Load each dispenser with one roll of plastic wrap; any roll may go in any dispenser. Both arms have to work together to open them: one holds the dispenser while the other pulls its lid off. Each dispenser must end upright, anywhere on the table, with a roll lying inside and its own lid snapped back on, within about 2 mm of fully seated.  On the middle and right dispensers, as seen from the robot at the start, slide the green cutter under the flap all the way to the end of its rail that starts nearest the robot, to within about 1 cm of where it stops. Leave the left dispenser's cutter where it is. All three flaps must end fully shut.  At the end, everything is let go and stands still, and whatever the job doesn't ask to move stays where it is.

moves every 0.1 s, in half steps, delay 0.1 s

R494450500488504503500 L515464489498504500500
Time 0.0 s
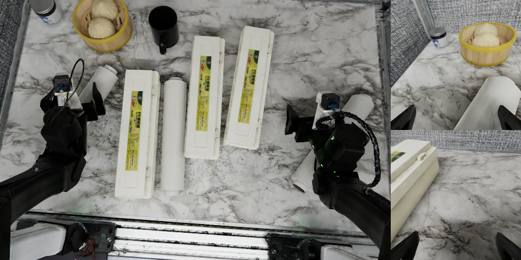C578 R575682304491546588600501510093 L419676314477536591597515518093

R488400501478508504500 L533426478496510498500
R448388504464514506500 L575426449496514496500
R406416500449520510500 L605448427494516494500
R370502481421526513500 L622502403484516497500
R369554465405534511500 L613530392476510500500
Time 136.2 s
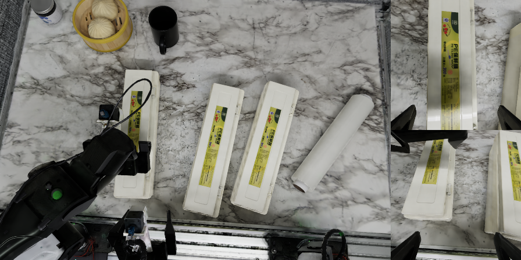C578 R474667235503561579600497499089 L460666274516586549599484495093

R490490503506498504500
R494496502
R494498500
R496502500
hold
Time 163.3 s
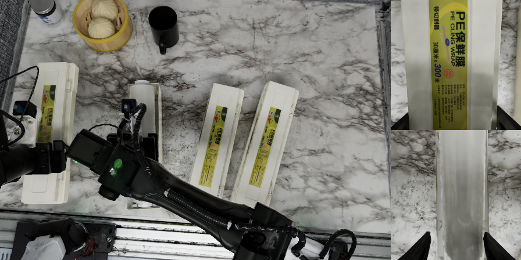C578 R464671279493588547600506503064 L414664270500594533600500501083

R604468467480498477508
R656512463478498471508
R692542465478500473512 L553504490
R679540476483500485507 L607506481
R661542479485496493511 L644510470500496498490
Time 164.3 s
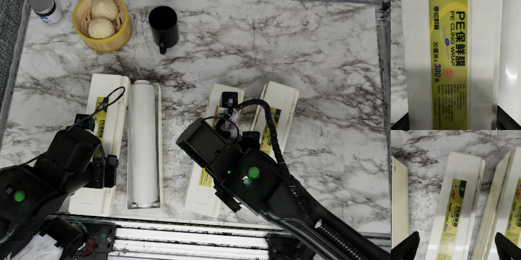C578 R516657278500587550600501497092 L442666264503595532600499492083

R524554466476486494500 L489500513506486502490
R508556465474488494500 L491500513504490502490
R500556464474490494500 L491500511504492504490
R500554464474492494500 L491500511504494504490
R502556464474492494500 L493500509504494504490
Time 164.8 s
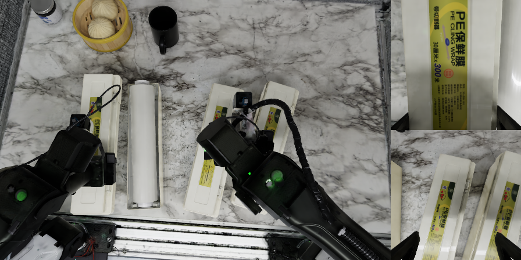C578 R523657278499586552600502500092 L441667264501595532600499500083

R502554464474494494500 L494502506
R502548468476494494500 L496502504
R500536476480496495500
R501528482486498495500
R501518488490500497500
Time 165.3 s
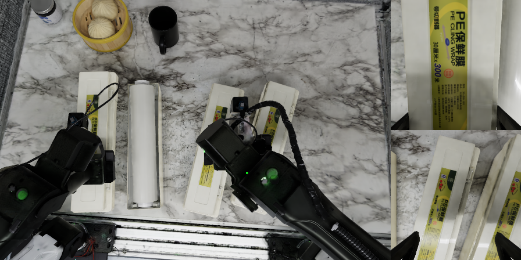C578 R523662275499590544600500503092 L440667265498594534600501503083

R502508494
hold
hold
R500496504
R500496504
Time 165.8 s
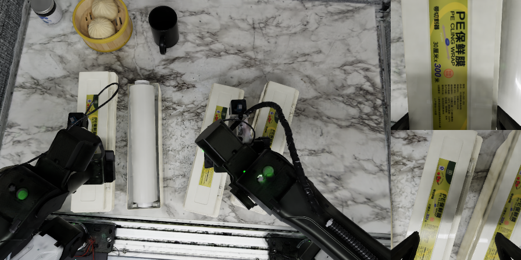C578 R523664274500592540600499503092 L440667265498594534600501503083

R500496504
R500498504
R498498504
R498496504
R500496504
R500496504
R498496504
R498496504
R498496504
R500496504
R451496521508500501496 L446492506
R402496539512498503500 L393486513
R363498552516498505493 L371480513500502498490
R347500553521498507495 L392480505500514498490
R351496552521500507492 L436484502498526498490
R356492556523502508495 L464482508500530496490
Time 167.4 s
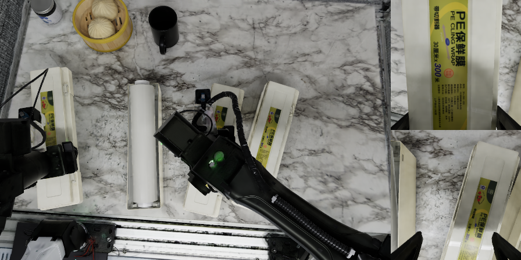C578 R502665282498589545600500505084 L416666267492594532598502517083

R356492556522502506493 L491478513504528496490
R357496552522502506495 L507478514506524496490
R373502545518502503493 L513478511508518495490
R392512536514502499500 L515480511506512496490
R441528518510502495500 L513480509506508496490
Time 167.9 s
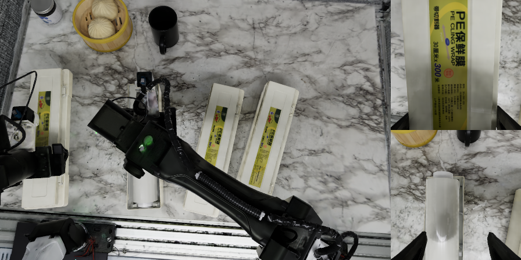C578 R471665294491582557600507505073 L412666267496595531600502507083

R480544503506502494500 L511480509506506496490
R505538492501502492500 L509484507506504496490
R502522494 L508492503504504496490
R496506496 L506496500
R496504496
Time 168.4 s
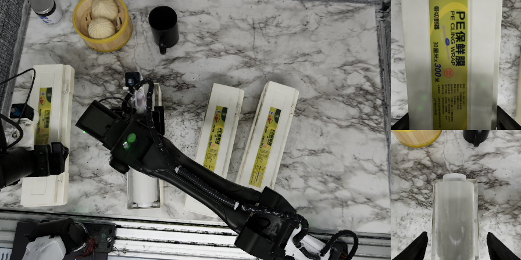C578 R467670296494581558600505504072 L413664269498594533600500504083

R496506494
R496506494
R496506494
R498506494
R500504496
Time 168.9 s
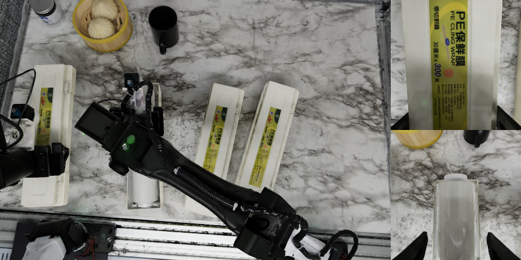C578 R467670296494580559600505504072 L414664269499594534600500503083

R502504500
hold
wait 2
R496516498498498496495
R492536495496498494495
R494544494495498492500
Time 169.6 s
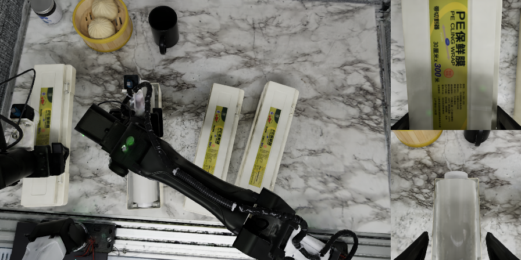C578 R467671295494580559600504504069 L414663269499594534600500503083

R494548494495498490500
R494542496495498492500
R496538498496498494500
R496524498498498496477
R496514500498498498477
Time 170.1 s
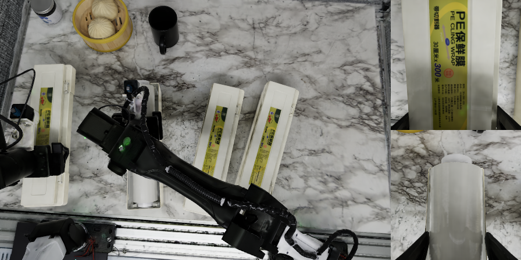C578 R466678295498582557600500505065 L414663269499594534600500503083

R498512500498498498482
R498510498498498498482
R496504498500498498482
R496496496
R497494490
R497490484
R498492478
R498494474
R498500472496500498490
R498506472494500498490
R499504486494500500490
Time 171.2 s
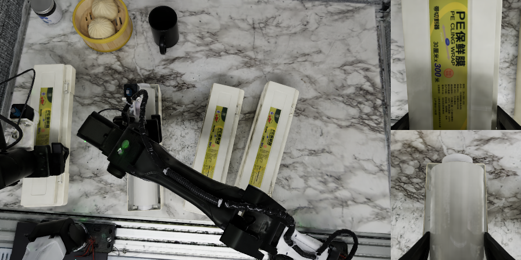C578 R466680292499583556600498505063 L413663269499594534600500503083

R502506498494502502490
R502510504494502502490
R502514506492502503490
R500508506494502502490
R498504504
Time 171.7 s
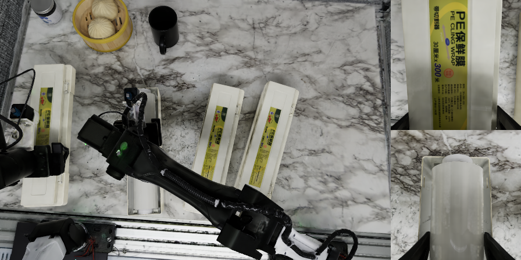C578 R466682291499585553600497506063 L413663269499594534600500503083

R498502504
R498502504
R498502504
R498502504
hold
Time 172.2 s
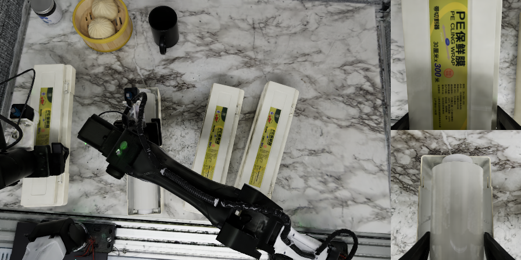C578 R466683291500585553600497506063 L413663269499594534600500503083

hold
hold
hold
hold
hold
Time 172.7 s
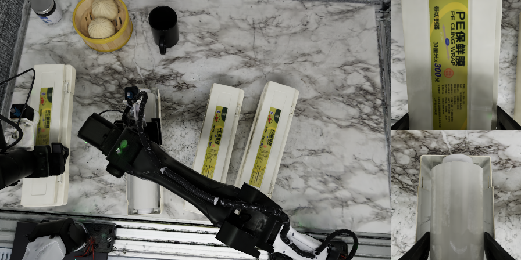C578 R466683291499585552600498505063 L413663269499594534600500503083

hold
R500496500500500502514
R500496500500500502505
R500492500
R502490498
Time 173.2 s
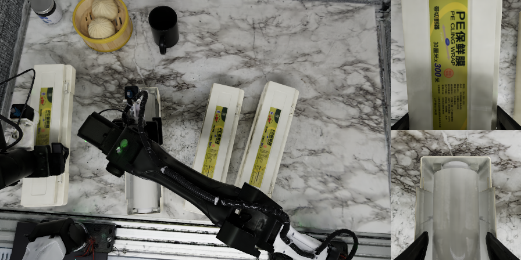C578 R466683291499585552600499505070 L413663269499594534600500503083

R502460498
R502428498
R519398491
R543390477493498492500
R605434453489498485506
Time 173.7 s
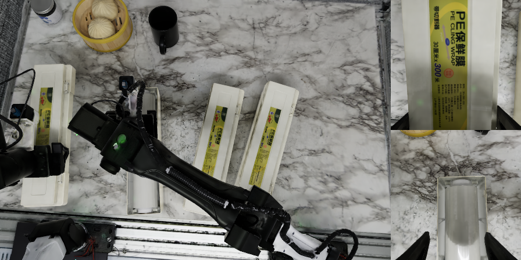C578 R464671293495584553600504504067 L413663269499594534600500503083

R650452438487498487506
R682466429489498491510 L558504494
R668460440494496502507 L615508486
R649468448499494508511 L661512477
R647482446496492506508 L656522469496484498490
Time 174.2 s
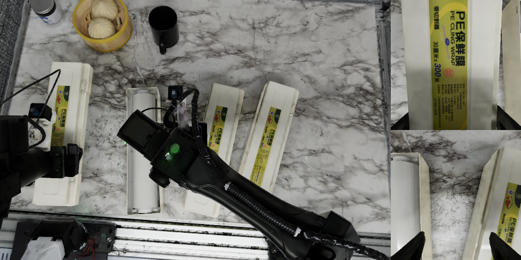C578 R492666283504589545600496501079 L422662269500593535600501497083

R629492449496492504511 L581534476494470502490
R615492454496490502507 L520536493496464504490
R584494462498488502500 L478522506502466504490
R564498466498488500500 L478518504502478504490
R534500474498488498500 L484516499500488506490
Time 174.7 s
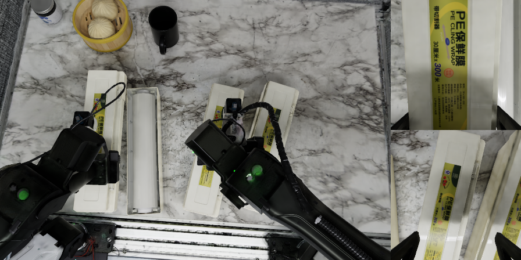C578 R521664274500591542600500499092 L443665265502594534600498499083

R517502481500490496500 L486516497498492506490
R509502485500490496500 L486516495498494506490
R509504485500492496500 L488516495498496506490
R509504485500492496500 L490514495498498506490
R509502485500492496500 L492506499
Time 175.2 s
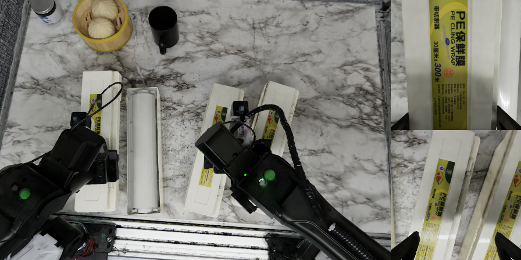C578 R523663273499591541600501501092 L442666265500594534600499503083

R507500489500494498500 L496502500
R504496494
R502500496
hold
R502502498
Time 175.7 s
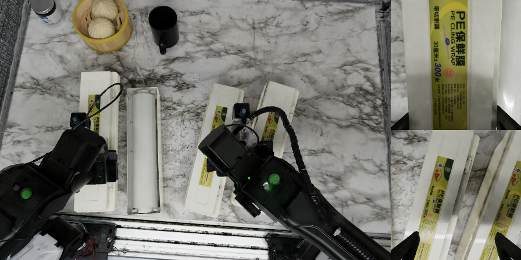C578 R524663272499591541600500504092 L441667265498594534600501504083

hold
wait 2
L537502491504500498490
L573502485506498494490
L601506481507498491490
L603510485507490491490
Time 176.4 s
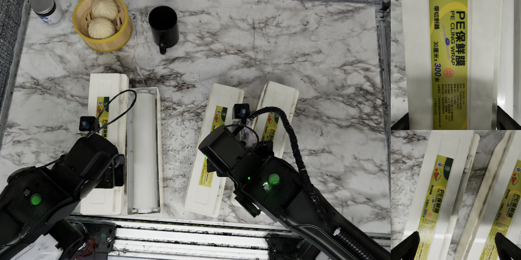C578 R524664272499591541600499504092 L448668263500593536600500499083

L598510491509484491490
L596510495509482491490
L565516508509482491490
L535524514508484493490
L511516513508486493490
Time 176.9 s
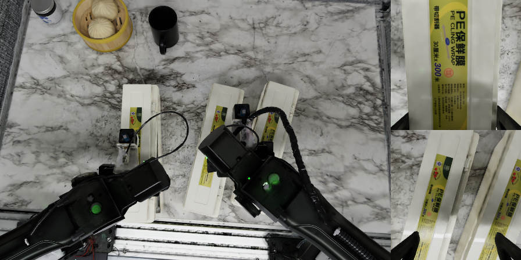C578 R525664271499591541600499504092 L465673259501593537600498501083

L501512508504492500490
L498506504
L498502504
L498504502
L496504502
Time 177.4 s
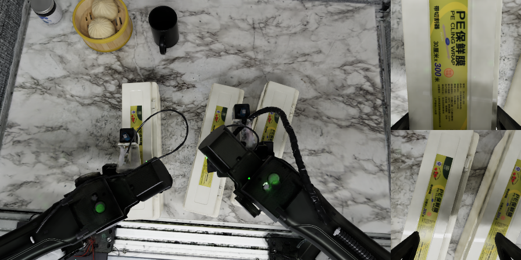C578 R525664271499591541600499504092 L466675260503592539600495504083

L496502502
hold
hold
hold
L500504500498500502490
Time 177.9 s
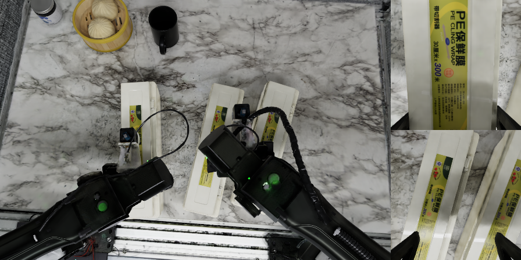C578 R525664271499591541600499504092 L466675261501592540600497505083

L500510502496498506490
L502514502496498506490
L502512502496498506490
L504508502496500504490
L502510500494500506490
